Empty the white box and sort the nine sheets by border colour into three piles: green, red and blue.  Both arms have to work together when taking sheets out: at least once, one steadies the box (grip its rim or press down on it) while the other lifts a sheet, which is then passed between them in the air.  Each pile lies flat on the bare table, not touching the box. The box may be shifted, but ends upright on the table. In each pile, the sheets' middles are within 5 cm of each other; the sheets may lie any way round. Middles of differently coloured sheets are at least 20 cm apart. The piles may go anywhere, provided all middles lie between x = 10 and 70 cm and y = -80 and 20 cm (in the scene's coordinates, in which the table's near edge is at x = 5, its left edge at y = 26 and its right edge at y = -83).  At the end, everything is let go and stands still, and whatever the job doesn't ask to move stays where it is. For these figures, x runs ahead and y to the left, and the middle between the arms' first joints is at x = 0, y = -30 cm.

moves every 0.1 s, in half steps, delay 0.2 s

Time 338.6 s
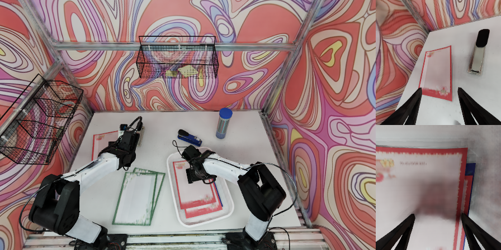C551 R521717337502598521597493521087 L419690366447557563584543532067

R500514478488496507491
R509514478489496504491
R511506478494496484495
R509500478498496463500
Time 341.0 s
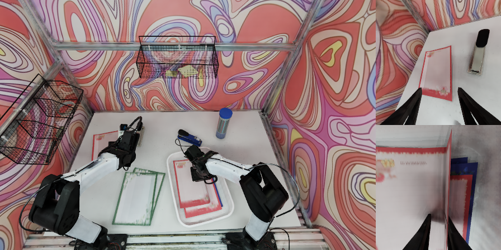C551 R521717338498598520598498519021 L419690366447557563584543532067

R501484480491492500500
R502472479491492500500
R502432479490492502500
R503394479490492506500
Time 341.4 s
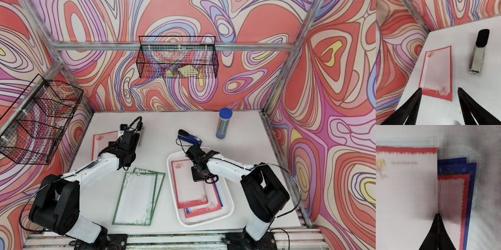C551 R522717338497598520598499520001 L419690366447557563584543532067

R502348487492494521500
R501320494494494535500
R503314488491494542500
R504320478487490545500
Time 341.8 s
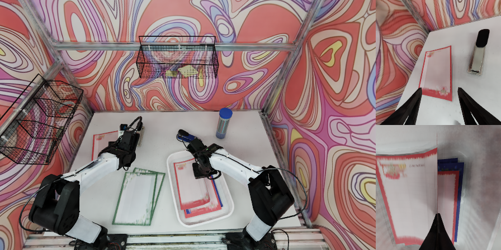C551 R523704337495599515598502519001 L419690366447557563584543532067

R502338468483488543500
R499352462483486540500
R495398460487486531500
R491438460490486520500
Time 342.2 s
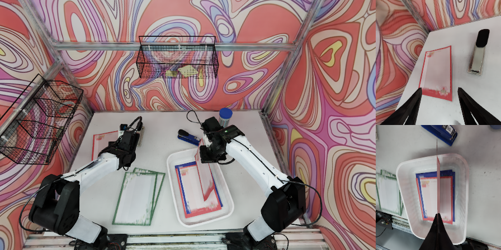C551 R525679341476596514596522517001 L419690366447557563584543532067

R490472462492488512500
R489474472497490510500
R489472481499490511500
R487472485502490510500
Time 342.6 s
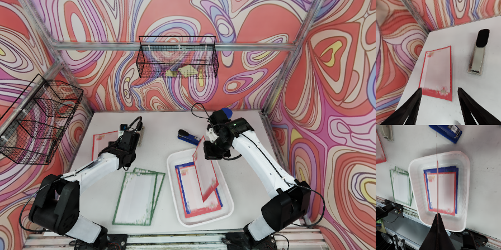C551 R526672338469595509594529516001 L419690366447557563584543532067

R489472490505492509500
R494478495505496507500
R495484496505498504500
R496490498
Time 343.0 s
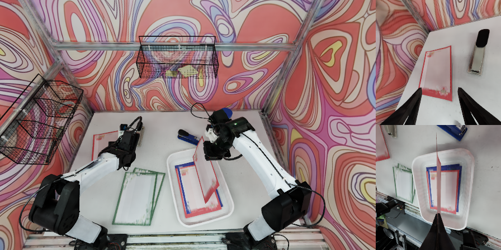C551 R525670337466594507593532519001 L419690366447557563584543532067

hold
hold
hold
hold
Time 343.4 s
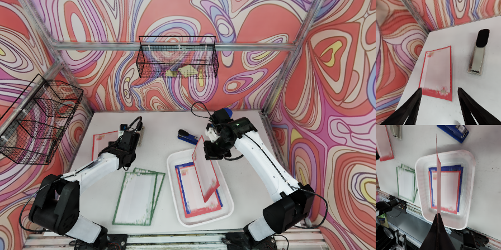C551 R525668336465593508592533520001 L419690366447557563584543532067

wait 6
R492496512499516502500 L526488484500508500500
R482490523500532504500 L551474465500516500500
R468480538501556507500 L586456437499528502500
R459474551503572508500 L606450416496534503500
R455472560500586509500 L608456401491536505500
R454476567500592509500 L604464397488534507500
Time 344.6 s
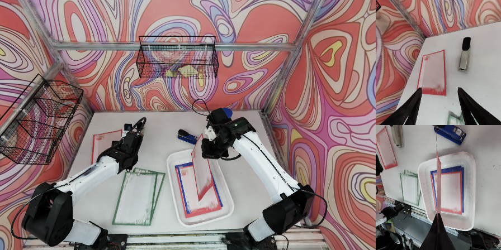C551 R521665338464592513593535508001 L430682362456555571588540524067

R464486565498588508500 L598462399488532510500
R471492559499580506500 L599454401490530511500
R489498546498558504500 L596450402493530510500
R499504533500538500500 L591450404493528510500
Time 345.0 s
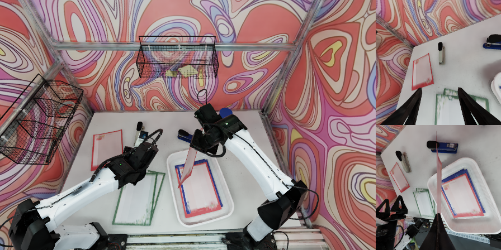C551 R513660344467590527588540474001 L452673347475555580592539501067

R506508523499522497500 L588452405494528513500
R505510518502514496500 L591456409496528513500
R503510517502510496500 L594462412496530518496
R502512514500506496500 L594466412496530518500
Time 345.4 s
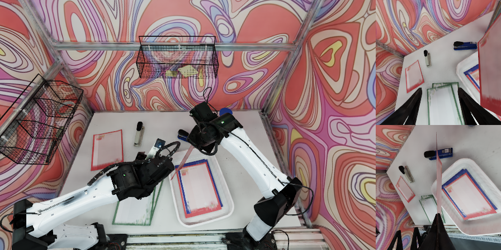C551 R511659347470590532581542459001 L472660332495555583591537481067

R501512512 L593468423498530519500
R500508509 L594470430498530517500
R499500506 L562506481500518518500
R501496503 L532540527500508518500
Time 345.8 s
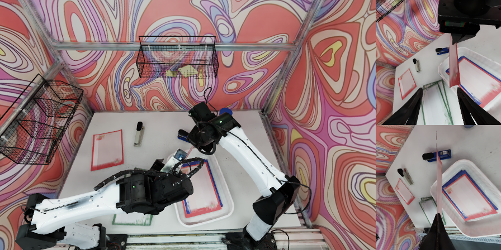C551 R512660349473591532580540456001 L492650318513556582585537462064

R501496503 L511566559499502520495
L514574571499502515495
L522564555498504513500
L525554539498506508500
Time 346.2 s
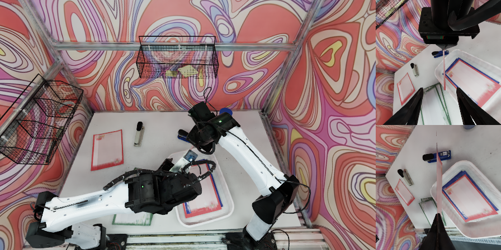C551 R511660349473590533580540456001 L497651321514555582582540459061

L523542520496506507500
L515536510496504507500
L511534505496504509500
L507536504495502511500
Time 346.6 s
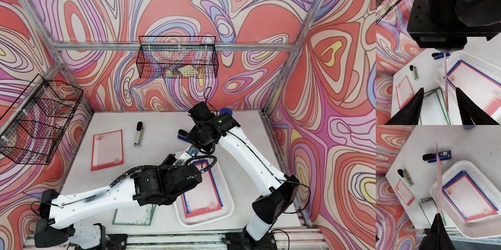C551 R511660349473590533580540456001 L499654327515555582581541458060

L505538503495502511500
L505538504495502511500
L503532504496502509500
L501522503497500505500
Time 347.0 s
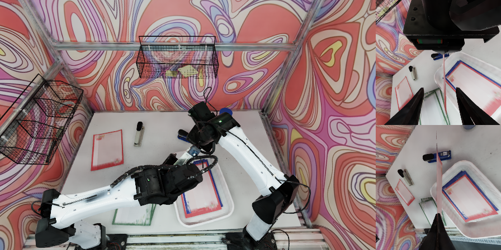C551 R511660349473590533580540456001 L500655327515555582581541457060

L500508500
hold
hold
hold
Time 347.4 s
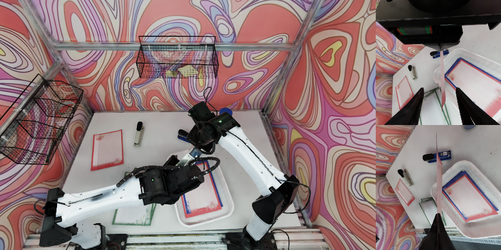C551 R511660349473590533580540456001 L500659327514557581579543456060

L497498501500500500481
L495496502500500500481
L495496502500500500472
L495496502500500500481
L496496500500500500490
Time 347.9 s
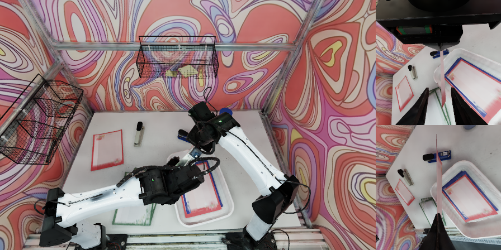C551 R511660349473590533580540456001 L500659328514557581579543456037

L498496499
L498494499
L498496499
L498496499500500500484
L498496499500500500484
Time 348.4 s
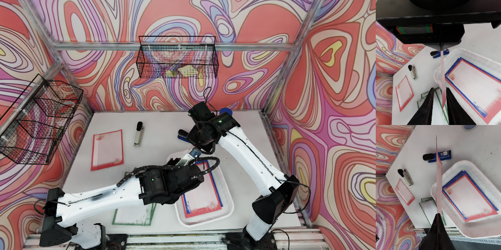C551 R511660349473590533580540456001 L500659328513557581579543457023

L497496501500500500493
L496494500
L496494500
L496494500
